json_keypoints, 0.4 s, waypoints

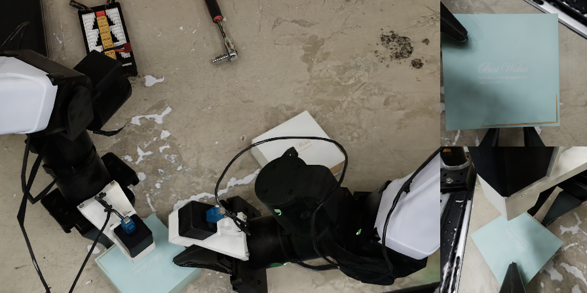R 116 -2 48, 14 86 -49, 99 -16 1, 0. L 174 79 26, -36 -19 -92, -50 87 1, 28. Camera -120 4 725, 49 -10 -87, -20 -98 0
{"right": {"points": [99.9, -105.0, 106.6, 106.6, -0.3, 47.6, 126.4, -3.4, 47.7]}, "left": {"points": [216.8, 101.3, 135.9, 162.2, 99.3, 26.4, 185.9, 57.8, 25.8]}}

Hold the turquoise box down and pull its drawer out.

{"right": {"points": [98.5, -105.3, 104.5, 105.5, -2.2, 42.8, 125.2, -5.5, 42.7]}, "left": {"points": [216.2, 98.9, 135.7, 166.8, 86.6, 26.2, 180.3, 63.7, 25.9]}}
